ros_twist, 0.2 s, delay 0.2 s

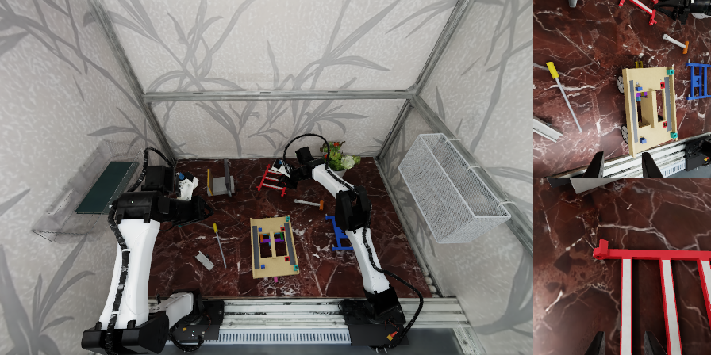R 535 -9 62, 19 69 -70, 96 -27 -1, 28. L 226 240 300, 39 -42 -82, 0 -89 46, 27. Camera -119 46 888, 64 1 -77, 0 -100 -1

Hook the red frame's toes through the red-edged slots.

right_twist: {linear: {x: 0.008, y: 0.021, z: -0.048}, angular: {x: -0.04, y: 0.03, z: -0.02}}
right_gripper: {position: 0.028}
left_twist: {linear: {x: 0.000, y: 0.000, z: 0.000}, angular: {x: 0.00, y: 0.00, z: 0.00}}
left_gripper: {position: 0.027}
